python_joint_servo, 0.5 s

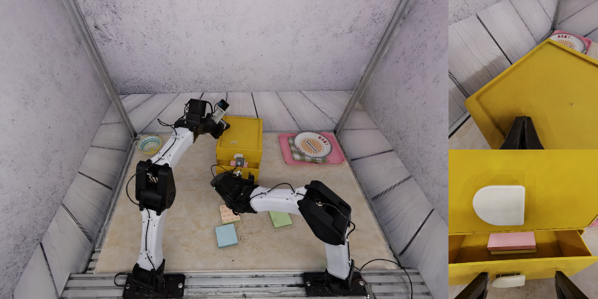R joints 56 114 73 -6 59 41, 379 -5 131, 90 -19 -38, -20 -98 2, 67. L joints -17 127 119 -27 32 22, 560 47 236, 52 -71 -48, -81 -59 -2, 0. Camera -143 59 872, 66 0 -75, -1 -100 -1
right.servo_j([0.979, 1.987, 1.277, -0.110, 1.022, 0.719])
right.gripper.move(0.067)
left.servo_j([-0.293, 2.217, 2.074, -0.470, 0.564, 0.379])
left.gripper.move(0.000)

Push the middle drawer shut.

right.servo_j([0.896, 2.085, 1.341, 0.030, 0.923, 0.570])
right.gripper.move(0.066)
left.servo_j([-0.293, 2.229, 2.071, -0.491, 0.565, 0.378])
